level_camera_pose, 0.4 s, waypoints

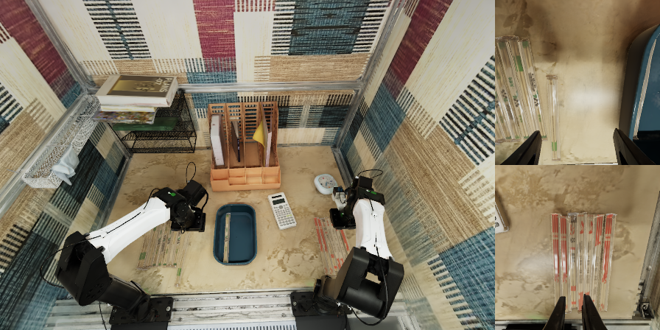R 327 787 355, -1 99 15, 100 1 3, 18. L -215 798 353, 1 99 13, 100 -1 -1, 69. Camera 915, -1 77 63, 100 1 0
R582697339499599515600501503018 L446700338501599513600499499069

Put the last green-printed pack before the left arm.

L485700344499600510600501501070
